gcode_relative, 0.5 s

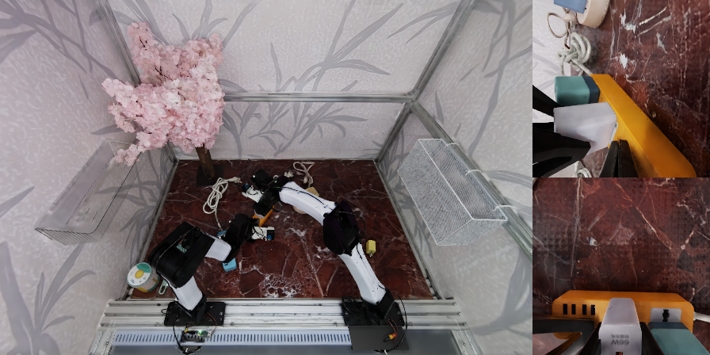R 382 89 69, 18 30 -94, 85 -53 -1, 28. L 340 101 41, 74 -42 -52, -56 3 -83, 0. Camera -122 64 890, 64 0 -77, 0 -100 0

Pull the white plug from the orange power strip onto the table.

T1 G91 G1 X-0.8 Y-1.5 Z52.4 A1.2 B-0.8 C0.2 S0.0
T2 G91 G1 X-0.9 Y-0.5 Z-0.6 A0.1 B0.1 C-0.1 S0.0
